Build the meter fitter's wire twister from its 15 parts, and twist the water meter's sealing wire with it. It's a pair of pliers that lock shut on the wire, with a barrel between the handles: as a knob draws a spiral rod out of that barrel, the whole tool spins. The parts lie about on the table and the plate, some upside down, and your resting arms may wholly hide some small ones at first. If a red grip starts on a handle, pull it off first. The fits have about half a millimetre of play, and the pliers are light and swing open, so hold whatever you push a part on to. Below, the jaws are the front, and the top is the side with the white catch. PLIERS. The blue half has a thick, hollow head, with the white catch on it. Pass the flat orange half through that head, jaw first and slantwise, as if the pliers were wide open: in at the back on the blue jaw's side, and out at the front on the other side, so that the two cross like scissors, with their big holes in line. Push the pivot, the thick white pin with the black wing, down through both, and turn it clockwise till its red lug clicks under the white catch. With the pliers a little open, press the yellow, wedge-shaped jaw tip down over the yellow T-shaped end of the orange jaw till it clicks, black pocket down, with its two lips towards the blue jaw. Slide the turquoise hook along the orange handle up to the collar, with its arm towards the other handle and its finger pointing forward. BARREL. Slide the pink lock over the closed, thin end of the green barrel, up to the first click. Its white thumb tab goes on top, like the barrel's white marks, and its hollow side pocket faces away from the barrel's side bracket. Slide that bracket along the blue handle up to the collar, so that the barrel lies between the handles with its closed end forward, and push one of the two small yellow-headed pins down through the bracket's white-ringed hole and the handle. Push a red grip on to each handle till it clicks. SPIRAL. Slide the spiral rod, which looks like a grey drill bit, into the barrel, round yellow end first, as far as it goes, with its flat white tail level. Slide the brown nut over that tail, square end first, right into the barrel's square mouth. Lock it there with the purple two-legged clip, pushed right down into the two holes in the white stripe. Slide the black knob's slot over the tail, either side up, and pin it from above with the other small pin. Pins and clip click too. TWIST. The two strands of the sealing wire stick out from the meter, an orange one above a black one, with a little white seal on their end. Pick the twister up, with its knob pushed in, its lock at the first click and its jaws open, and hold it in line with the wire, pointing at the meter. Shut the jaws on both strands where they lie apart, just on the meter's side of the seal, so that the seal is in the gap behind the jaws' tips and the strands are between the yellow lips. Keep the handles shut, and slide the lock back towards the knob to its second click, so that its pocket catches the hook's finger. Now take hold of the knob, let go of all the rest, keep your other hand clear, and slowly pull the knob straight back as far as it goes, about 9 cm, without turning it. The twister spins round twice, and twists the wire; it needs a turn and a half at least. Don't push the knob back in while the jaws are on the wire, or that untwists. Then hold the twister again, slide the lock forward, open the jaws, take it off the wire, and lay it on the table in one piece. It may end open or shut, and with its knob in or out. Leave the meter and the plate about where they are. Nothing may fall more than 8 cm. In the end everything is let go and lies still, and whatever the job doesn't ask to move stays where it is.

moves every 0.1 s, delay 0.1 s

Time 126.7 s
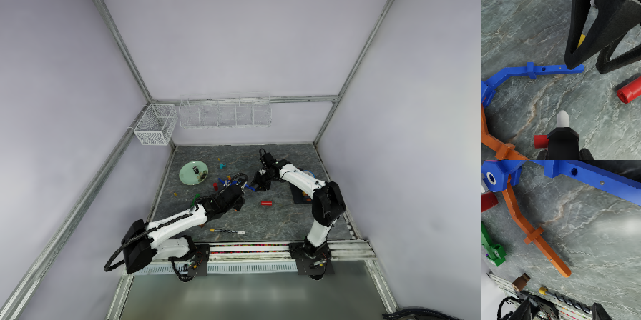C552 R516697351442581497578555471040 L498685336537572558586497449019

R491507524529483505500 L475517495475479503490
R491506524530483505500 L475517495476479503490
R491505524530483505500 L476516495477479503490
R492505523531484504500 L477514496477478503490
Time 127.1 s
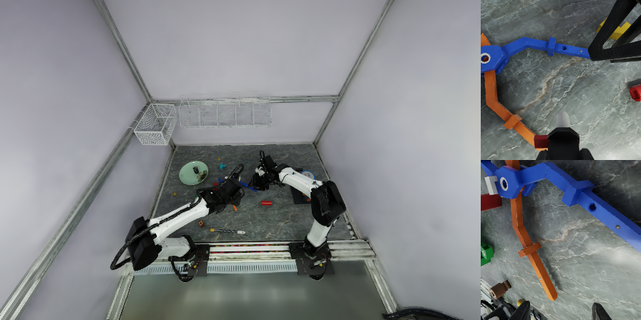C552 R514702355439579505579562497040 L492686338527582550594488469019

R492503523531484504500 L477513497477477503490
R492502523531485503500 L479512498478477503490
R492500523532485503500 L479511497478476503490
R492499522532485503500 L480511498479476503490
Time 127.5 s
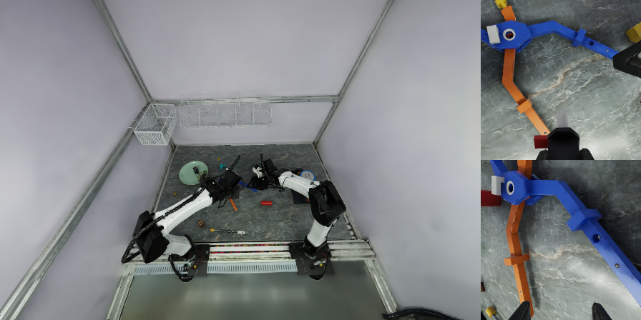C552 R514706358436575513576561523040 L489686342518590541598484493019

R493499521532485502500 L480510498479476503490
R493497520533485502500 L481510500479475503490
R493496520533486502500 L482510500479475503490
R494496519533486501500 L483510501480475503490
